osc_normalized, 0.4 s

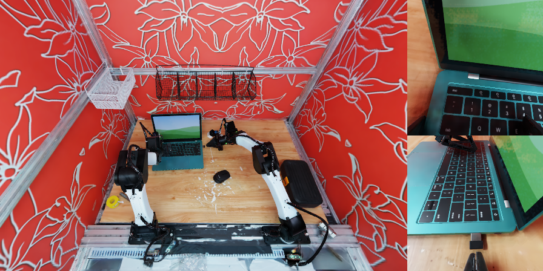R 503 39 17, -2 90 -44, 100 2 1, 0. L 480 332 20, 75 2 -66, 13 -98 12, 96. Camera -137 67 870, 65 0 -76, 0 -100 0

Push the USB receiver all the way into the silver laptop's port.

[-0.003, 0.016, -0.007, 0.000, 0.000, 0.000, 1.00, 0.000, 0.000, 0.000, 0.000, 0.000, 0.000, -1.00]
